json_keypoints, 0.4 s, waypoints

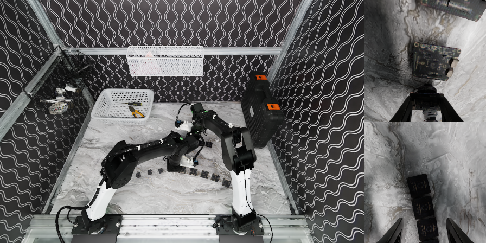R 426 -95 60, 16 37 -92, 96 -28 5, 56. L 253 -10 36, 3 15 -99, -100 -4 -4, 37. Camera -125 -62 879, 63 0 -78, 0 -100 0
{"right": {"points": [407.3, -139.9, 170.1, 389.7, -84.6, 58.3, 462.8, -106.1, 62.3]}, "left": {"points": [249.0, -27.9, 154.8, 224.8, -11.0, 35.1, 281.5, -8.6, 37.4]}}

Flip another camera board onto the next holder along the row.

{"right": {"points": [407.5, -139.3, 170.5, 389.5, -84.6, 58.4, 463.3, -106.1, 62.4]}, "left": {"points": [248.1, -26.7, 149.0, 227.3, -10.9, 29.0, 279.1, -8.7, 31.5]}}
